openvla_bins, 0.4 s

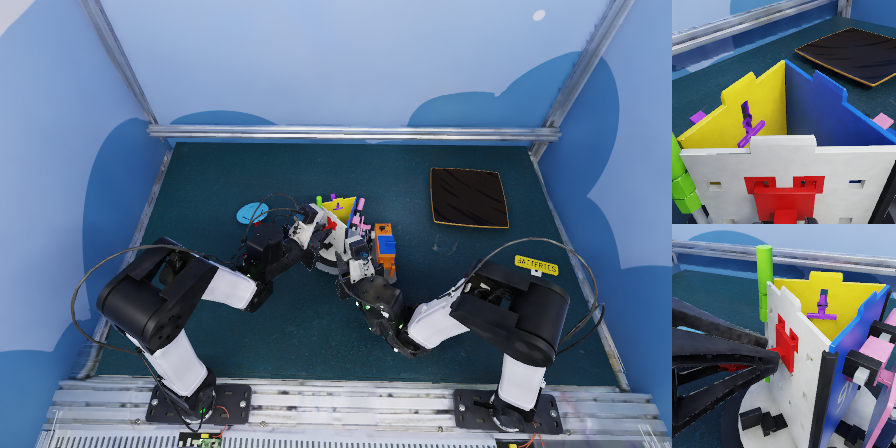R 21 67 838, -38 -65 66, 92 -31 22, 30. L -27 13 869, 67 -44 60, 72 59 -37, 14. Camera 847, 0 -57 -82

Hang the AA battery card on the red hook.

128 128 128 128 128 128 82 126 127 128 129 127 127 68
